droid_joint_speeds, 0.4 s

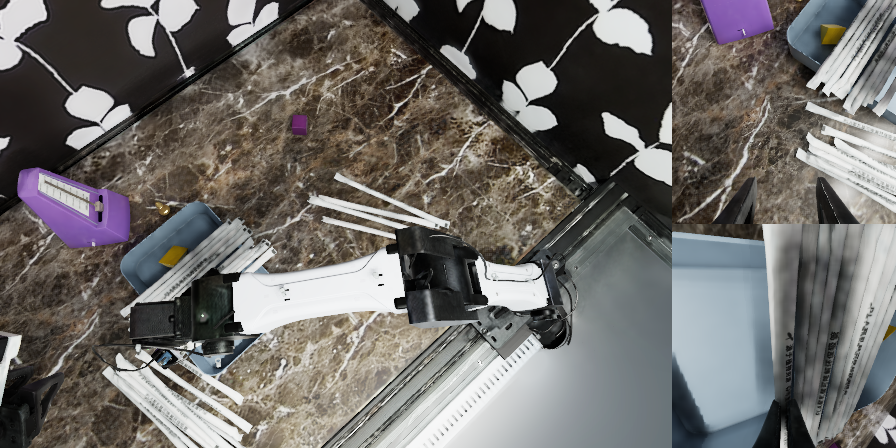R joints 57 136 119 -60 19 -39, 331 94 62, 37 0 -93, 93 5 37, 7. L joints 20 102 83 -58 32 67, 384 345 141, 34 -45 -82, -78 -62 1, 43. Camera 138 13 781, 22 -20 -96, -65 -76 0

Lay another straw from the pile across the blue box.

[0.00, -0.01, -0.02, 0.02, 0.01, 0.00, 0.94, 0.00, 0.00, 0.00, 0.00, 0.00, 0.00, 0.53]
